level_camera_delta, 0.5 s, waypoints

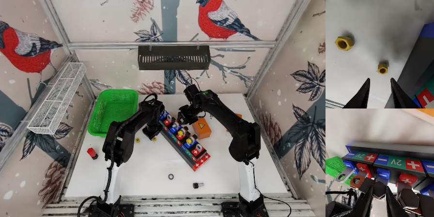R 97 738 519, -43 90 8, 53 32 -78, 24. L -56 838 485, 0 100 -1, 70 1 72, 40. Camera 887, 0 77 64, 100 0 0

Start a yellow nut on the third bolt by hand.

R498501499499499501476 L504526508502497499501
